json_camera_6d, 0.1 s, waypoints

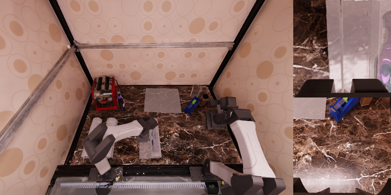R 380 182 729, 0 27 96, 100 -1 1, 50. L -24 312 851, -3 45 89, 100 0 3, 3. Camera 876, 0 -64 -77
{"right": {"position": [0.380, 0.182, 0.729], "rotation": [-0.011, -0.963, 0.270, 1.000, -0.010, 0.007], "gripper": 0.050}, "left": {"position": [-0.024, 0.312, 0.851], "rotation": [-0.013, -0.895, 0.446, 0.999, 0.002, 0.033], "gripper": 0.003}}

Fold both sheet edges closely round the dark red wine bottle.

{"right": {"position": [0.380, 0.182, 0.729], "rotation": [-0.009, -0.961, 0.275, 1.000, -0.009, -0.001], "gripper": 0.050}, "left": {"position": [-0.008, 0.290, 0.831], "rotation": [-0.022, -0.904, 0.427, 1.000, -0.022, 0.005], "gripper": 0.000}}
